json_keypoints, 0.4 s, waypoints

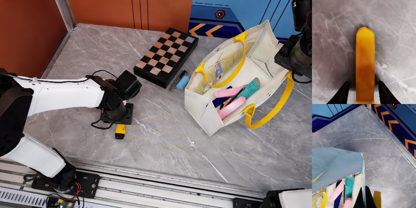R 332 -299 281, 53 -31 -79, -55 -83 -5, 4. L 239 188 20, 25 3 -97, 8 -100 -1, 47. Camera -120 3 687, 55 9 -83, 16 -99 0
{"right": {"points": [267.6, -262.2, 375.6, 338.2, -289.1, 281.5, 325.0, -308.8, 280.3]}, "left": {"points": [209.7, 184.2, 136.1, 241.8, 154.6, 19.3, 236.6, 221.8, 20.3]}}

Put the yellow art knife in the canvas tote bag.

{"right": {"points": [267.1, -262.6, 375.0, 337.5, -290.8, 281.5, 326.5, -307.5, 280.4]}, "left": {"points": [211.1, 183.7, 134.9, 244.4, 152.8, 18.7, 241.0, 220.5, 19.5]}}
